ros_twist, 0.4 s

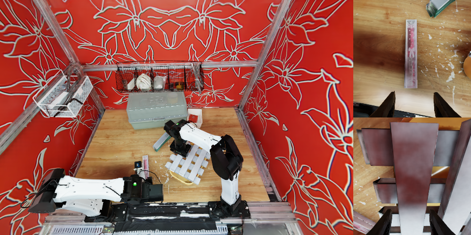R 265 -75 99, -2 0 -100, -52 -85 1, 50. L 112 112 115, 56 9 -82, 16 -99 0, 50. Camera -134 -63 859, 67 0 -74, -3 -100 -3

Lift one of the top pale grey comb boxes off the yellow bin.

right_twist: {linear: {x: 0.000, y: 0.001, z: 0.000}, angular: {x: 0.00, y: 0.00, z: 0.00}}
right_gripper: {position: 0.049}
left_twist: {linear: {x: 0.001, y: 0.000, z: 0.001}, angular: {x: 0.00, y: -0.01, z: 0.00}}
left_gripper: {position: 0.049}
